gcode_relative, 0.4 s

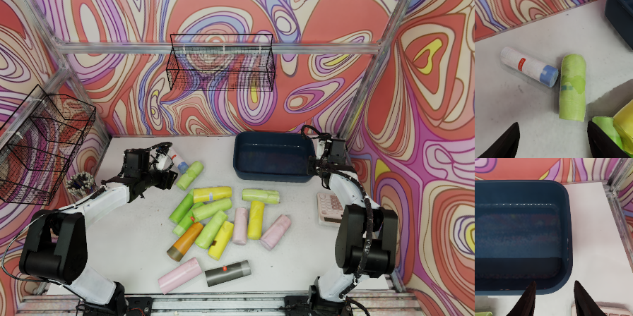R 455 -359 149, 71 -4 -70, -8 -100 -2, 39. L 435 204 127, 69 -27 -67, -39 -92 -4, 67. Camera -119 -61 885, 63 0 -77, -1 -100 0

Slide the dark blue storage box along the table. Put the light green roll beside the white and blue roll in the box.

T1 G91 G1 X46.6 Y-31.0 Z5.1 A3.6 B9.0 C-0.8 S35.8
T2 G91 G1 X7.3 Y-5.9 Z-5.9 A0.2 B0.8 C-1.2 S66.6
